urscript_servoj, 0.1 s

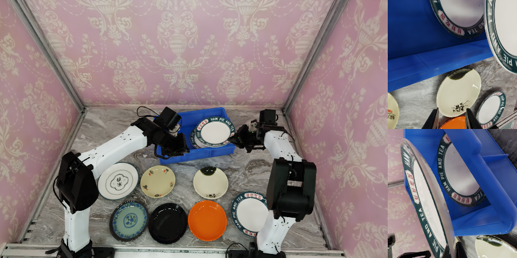R joints -6 104 78 -35 -45 40, 431 -230 143, 39 67 -63, -39 -50 -77, 6. L joints -37 117 105 -51 16 -48, 363 -37 149, 17 -48 -86, 6 -87 50, 29. Camera -107 -91 886, 62 2 -78, 2 -100 -1
servoj([-0.1072, 1.8225, 1.3535, -0.6168, -0.7890, 0.6977]) # right
rq_move(239) # right
servoj([-0.6518, 2.0371, 1.8268, -0.8962, 0.2730, -0.8369]) # left
rq_move(176) # left

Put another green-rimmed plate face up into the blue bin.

servoj([-0.0293, 1.9474, 1.5509, -0.6923, -0.8681, 0.6004]) # right
rq_move(255) # right
servoj([-0.7176, 1.9743, 1.7900, -1.0266, 0.1421, -0.7552]) # left
rq_move(174) # left
